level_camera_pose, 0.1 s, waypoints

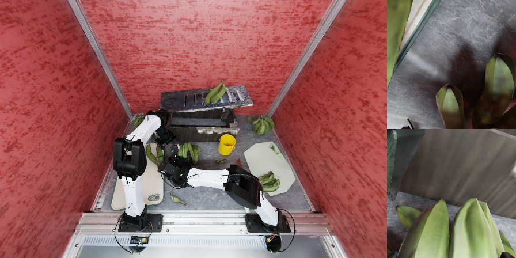R -58 687 380, 8 33 94, 96 -28 2, 73. L -142 693 427, 19 98 -9, 71 -7 70, 54. Camera 797, 1 77 63, 100 -1 0
R486672345508533594596472502073 L464673357519598491571493570054

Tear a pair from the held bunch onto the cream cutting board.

R486672345507533594596473502065 L467686357519598491572493570054
